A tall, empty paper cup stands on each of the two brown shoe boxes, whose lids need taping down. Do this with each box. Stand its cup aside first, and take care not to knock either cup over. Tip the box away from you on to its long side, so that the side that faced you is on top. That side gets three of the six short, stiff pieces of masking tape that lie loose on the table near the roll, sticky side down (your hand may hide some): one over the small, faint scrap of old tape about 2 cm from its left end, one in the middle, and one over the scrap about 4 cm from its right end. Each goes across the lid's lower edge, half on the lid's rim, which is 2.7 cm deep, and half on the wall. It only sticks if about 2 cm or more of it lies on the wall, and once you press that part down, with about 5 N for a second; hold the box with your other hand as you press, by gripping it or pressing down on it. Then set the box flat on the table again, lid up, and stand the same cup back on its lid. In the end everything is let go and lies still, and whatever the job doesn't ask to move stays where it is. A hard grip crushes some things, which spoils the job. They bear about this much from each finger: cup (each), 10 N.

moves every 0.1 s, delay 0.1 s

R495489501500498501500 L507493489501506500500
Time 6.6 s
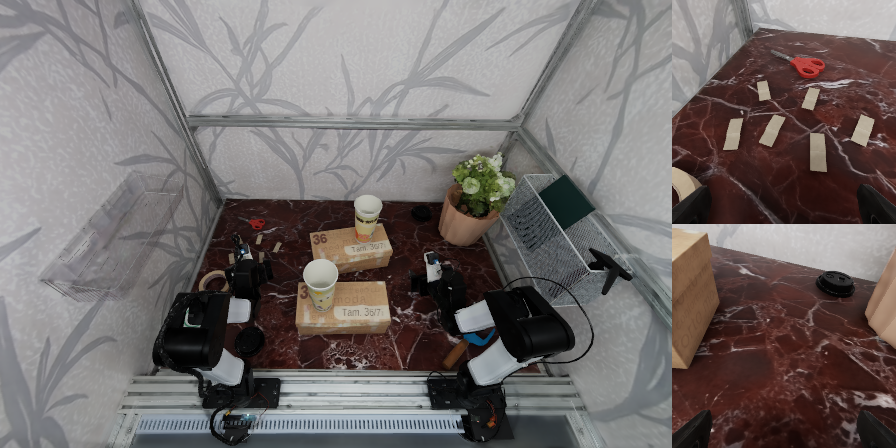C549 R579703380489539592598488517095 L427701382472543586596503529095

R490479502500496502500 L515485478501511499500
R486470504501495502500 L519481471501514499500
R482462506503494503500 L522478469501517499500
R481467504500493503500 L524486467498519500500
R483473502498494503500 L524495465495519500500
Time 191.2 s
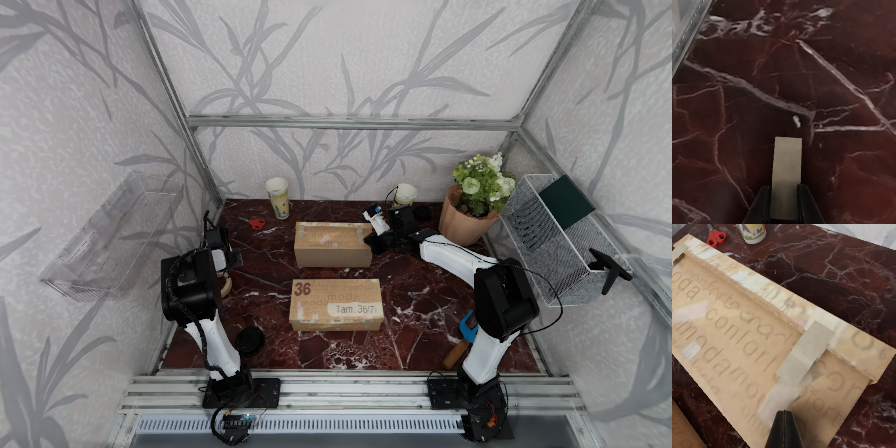C549 R526685396443566549576520561000 L404717395481582554594500534017

R501505500 L502502498
R500505500 L502486498499501499506
R500505500 L502470498
R500505500 L502471498
R501505500 L501472500
R501505500 L499473505504500501500
R500505500 L498473509505500501500
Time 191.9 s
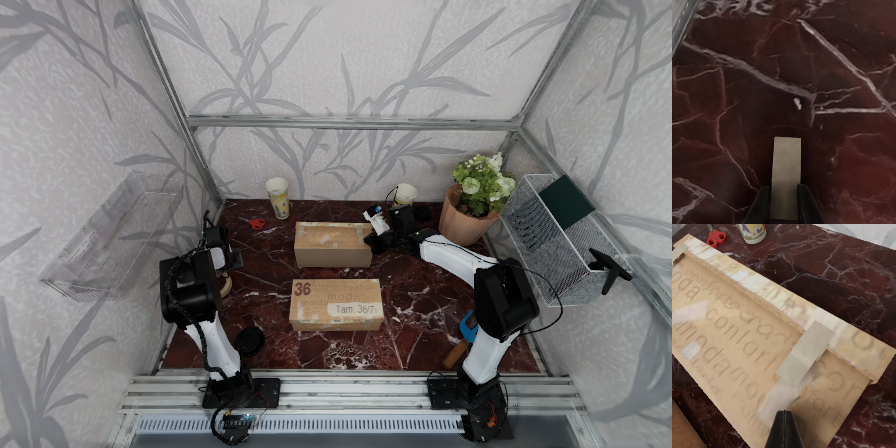C549 R526685396443566549576520561000 L404717392482586548594500534017

R500505500 L498473509506500501500
R500504500 L498473510506501501500
R501505500 L515460513508503502500
R501505500 L531451514507505502500
R500505500 L547447512506506501500
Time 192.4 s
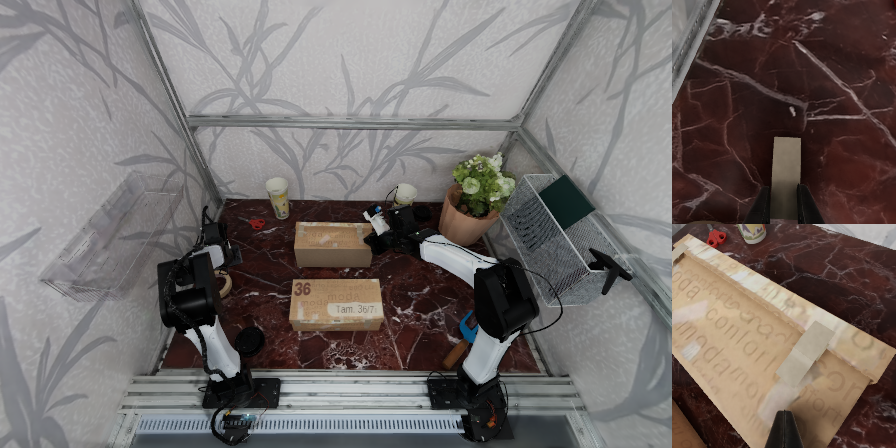C549 R526685396443566549576520561000 L407710394483584551594499533017

R500505500 L550450508504506501500
R501505500 L546455503501504501500
R501505500 L543459501500503501500
R500504500 L544463501500503501500
R500505500 L546465500500503501500
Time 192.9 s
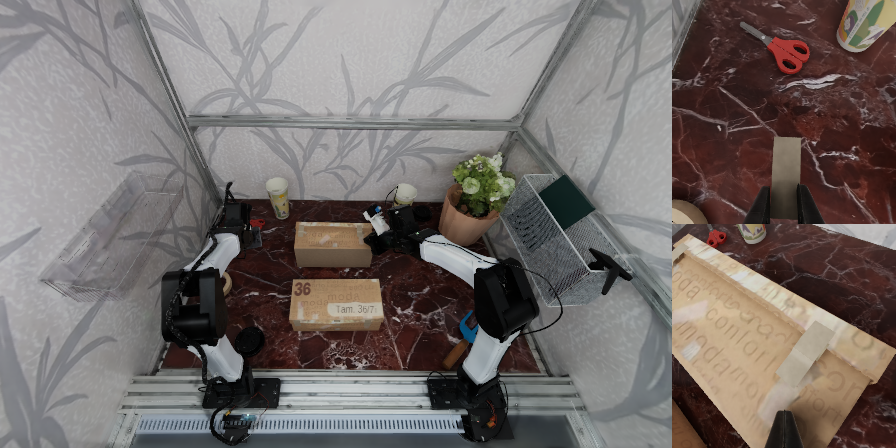C549 R526685396443566549576520561000 L429688399489580560598498521017

R500505500 L543474499500502501500
R500504500 L539481500500501501500
R500504500 L532487500500500502500
R501504500 L532492502500500502500
R500505500 L534495504501500502500
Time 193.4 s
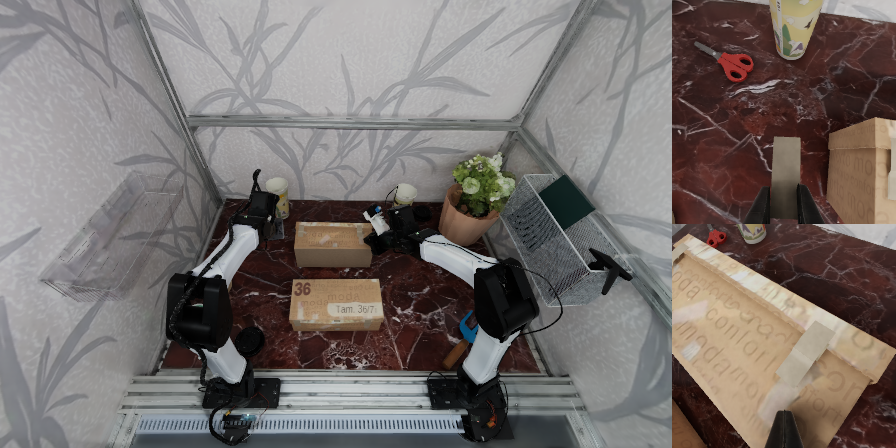C549 R526685396443566549576520561000 L449678399494579562599497512017

R500504500 L536500505501501502500
R500504500 L537506506500501502500
R501505500 L537510508499500502500
R500505500 L537510509500500503500
R500505500 L524509507
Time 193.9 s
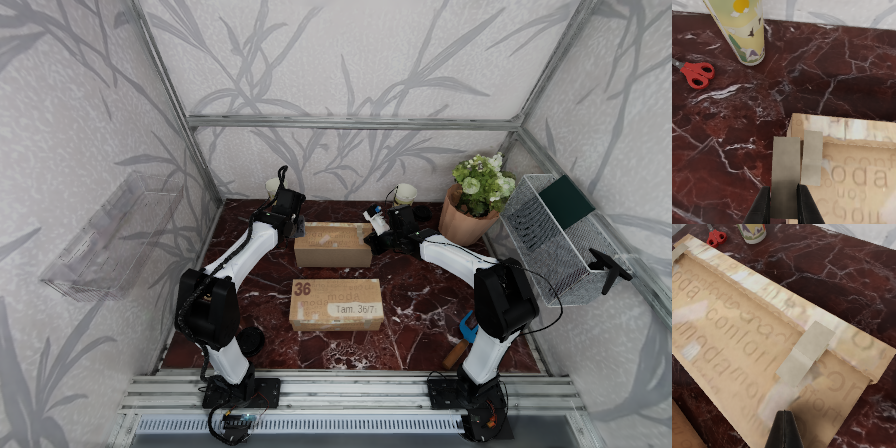C549 R526685396443566549576520561000 L467675400498577564600497506017

R500505500 L524509507500499502500
R501505500 L526508508501499502500
R500505500 L535508510501500502500
R500505500 L527510507
R500505500 L528510508500500503500
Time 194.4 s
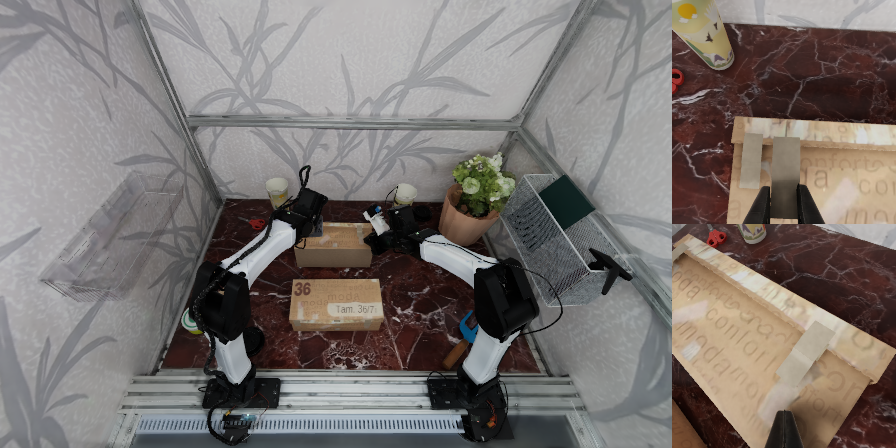C549 R526685396443566549576520561000 L481674400501576565600497502017

R501505500 L527510508501500503500
R501504500 L531509510501500503500
R500505500 L527511507500500503500
R500504500 L522514507500500503500
R500505500 L515515507500499503500
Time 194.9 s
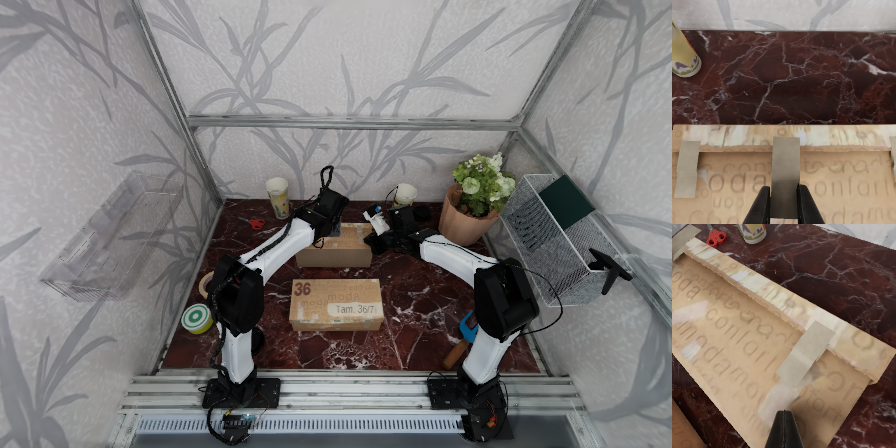C549 R526685396443566549576520561000 L494674401504575566600497497017

R500505500 L512517507500499503500
R500504500 L513516507500499503500
R501504500 L510514507501499503500
R501505500 L505514507501498503500
R500505500 L501516507501498502500
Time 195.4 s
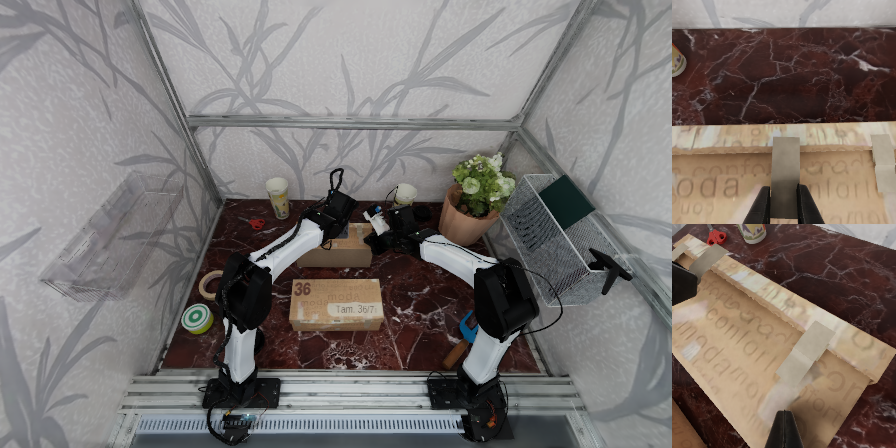C549 R526685396443566549576520561000 L500676401504575566600498496017

R500505500 L499518508501497502500
R501505500 L499522508500498502500
R500505500 L498526506500498503500
R500505500 L498526505499498503500
R500505500 L497524505499498503500
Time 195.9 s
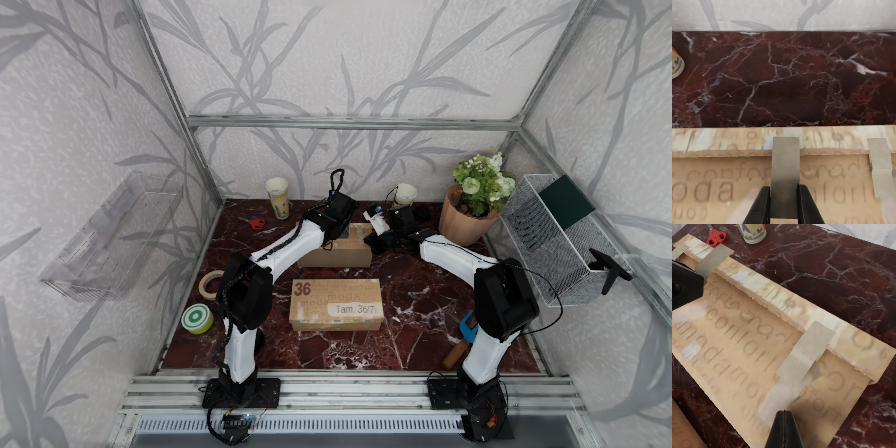C549 R526685396443566549576520561000 L500677402505574567600497496017

R501505500 L498519506499498503500
R500505500 L498518505499498503500
R500505500 L497518505499498503500
R500505500 L497518505499498503500
R501505500 L497516504499499503500
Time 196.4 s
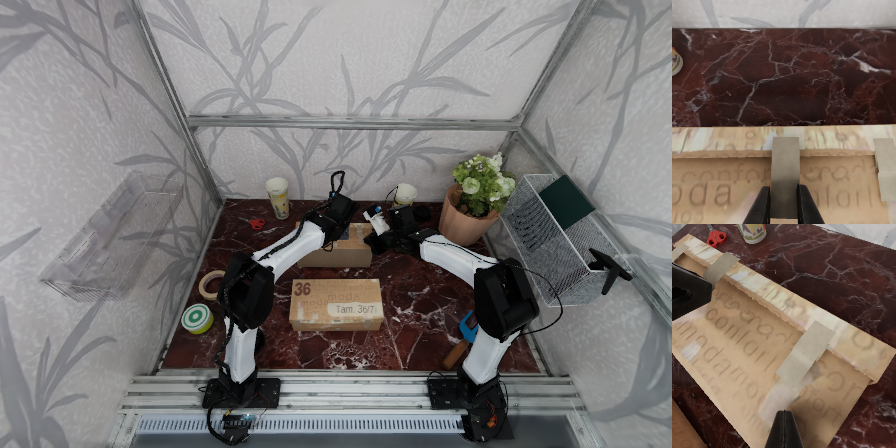C549 R526685396443566549576520561000 L500679402504574567600498497017

R500505500 L498511502
R500505500 L498504501
R501505500 L499499501
R501505500
R500505500
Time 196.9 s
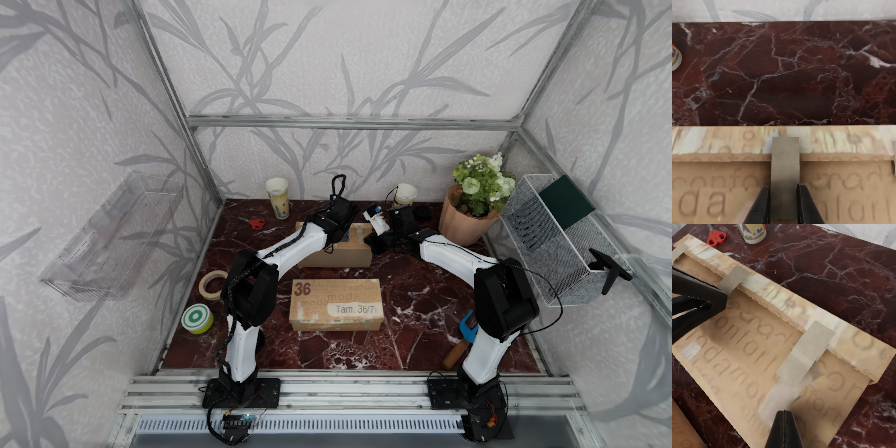C549 R526685396443566549576520561000 L500683403502574567600500498017

R500505500
R501505500
R501505500 L501501501500499500500
R500504500 L501503503
R500505500 L501505503
R501505500 L501507503
R501505500 L501508502
R501505500 L501508502
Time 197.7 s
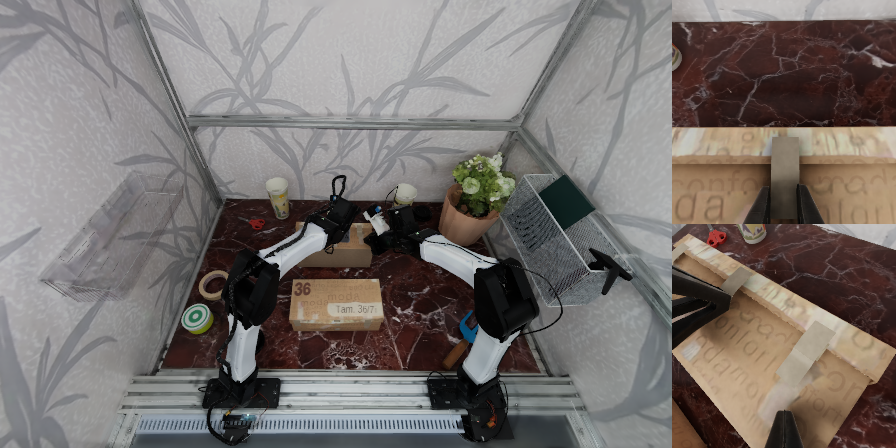C549 R526685396443566549576520561000 L500684404501574567600500498016

R501505500 L500509501
R500505500 L501509501
R500504500 L501508501
R501505500 L501506500
R501505500 L500505500
